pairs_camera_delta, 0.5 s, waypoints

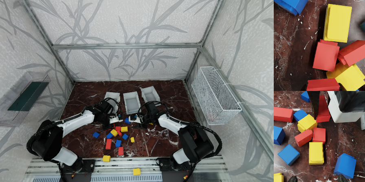R -25 228 819, -81 38 44, -8 -83 56, 47. L -176 255 860, 32 56 76, 25 73 -64, 31. Camera 886, -1 -63 -78

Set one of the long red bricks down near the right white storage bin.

R: position x=-50 y=-3 z=+23 rotation rx=+2.9 ry=-8.9 rz=+3.1 grip=-1 | L: position x=-18 y=-24 z=+27 rotation rx=+2.1 ry=+5.9 rz=+2.5 grip=-31
